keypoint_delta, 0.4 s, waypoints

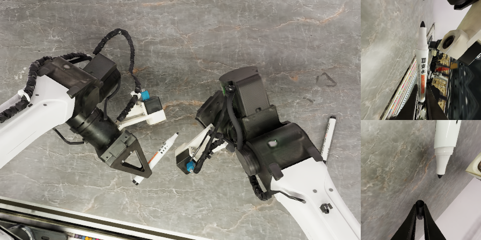R 57 641 96, -38 87 31, -64 -49 59, 13. L -63 619 -12, 67 40 -63, 32 -92 -24, 13. Camera 748, 1 99 13, 100 -1 0

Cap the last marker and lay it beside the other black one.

R494486494483487521501498504 L519505511497508503506484497
